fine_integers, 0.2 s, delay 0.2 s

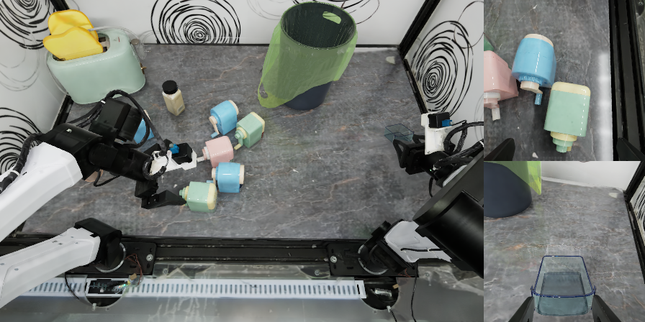R 278 -423 90, 88 19 -43, 22 -97 2, 53. L 143 138 123, 3 -65 -76, -100 -6 1, 92. Camera -129 -1 703, 49 0 -87, 1 -100 0
27794,-42273,9003,-25591,-3069,-16108,5310,14293,13752,12259,18725,-17483,6810,9162

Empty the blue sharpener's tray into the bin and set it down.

28061,-41571,8151,-25402,-2808,-16022,4952,14292,13751,12259,18725,-17483,6809,9240
